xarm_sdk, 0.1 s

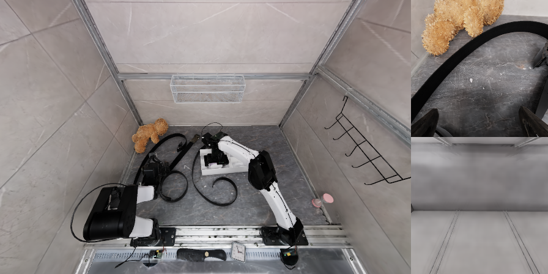R 355 -3 45, -5 -2 -100, 10 -99 1, 94. L 352 356 63, 83 23 -51, 24 -97 -5, 94. Camera -50 66 798, 65 -1 -76, -1 -100 0
right.set_servo_cartesian([355.3, -2.7, 45.4, 179.4, 3.1, 5.7])
right.set_gripper_position(840)
left.set_servo_cartesian([352.0, 356.2, 62.6, -174.5, -59.2, 9.4])
left.set_gripper_position(846)

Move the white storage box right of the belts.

right.set_servo_cartesian([355.1, -10.0, 95.1, 179.4, -1.9, 5.6])
right.set_gripper_position(847)
left.set_servo_cartesian([352.1, 356.3, 62.7, -174.5, -59.2, 9.4])
